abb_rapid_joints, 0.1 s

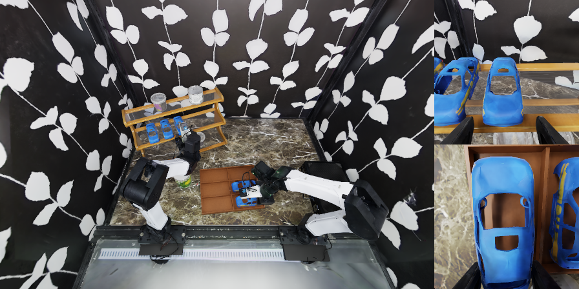R joints 47 78 43 -46 -8 -50, 152 -122 55, 2 20 -98, 100 8 3, 50. L joints -24 95 44 36 -45 -10, 440 241 183, 91 37 -20, 38 -93 -1, 64. Camera -158 75 873, 61 0 -79, 1 -100 1
T_ROB_R: MoveAbsJ [46.8,78.1,42.9,-46.2,-8.1,-49.5], vmax, fine, tool0;
T_ROB_R: g_MoveTo 49.6;
T_ROB_L: MoveAbsJ [-24.3,95.1,43.7,36.4,-45.3,-10.2], vmax, fine, tool0;
T_ROB_L: g_MoveTo 64.1;

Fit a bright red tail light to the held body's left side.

T_ROB_R: MoveAbsJ [45.5,76.6,53.5,-58.5,-12.3,-39.4], vmax, fine, tool0;
T_ROB_R: g_MoveTo 7.8;
T_ROB_L: MoveAbsJ [-29.2,85.5,42.7,14.2,-46.7,-16.0], vmax, fine, tool0;
T_ROB_L: g_MoveTo 64.4;
